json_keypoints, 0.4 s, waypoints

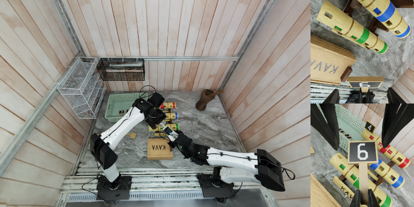R 243 -27 196, 83 44 -34, 55 -74 39, 11. L 282 27 233, 18 -35 -92, 56 -73 39, 61. Camera -118 62 904, 63 -1 -77, -2 -100 0
{"right": {"points": [143.4, -80.2, 236.2, 234.9, -16.0, 189.9, 251.8, -38.9, 201.9]}, "left": {"points": [261.0, 69.6, 343.7, 305.4, -2.3, 249.3, 259.6, 57.0, 217.6]}}

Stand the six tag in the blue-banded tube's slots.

{"right": {"points": [143.4, -80.3, 234.3, 237.5, -20.3, 189.1, 248.6, -35.1, 197.0]}, "left": {"points": [265.4, 63.3, 327.7, 312.1, -8.5, 234.3, 265.6, 49.9, 201.7]}}
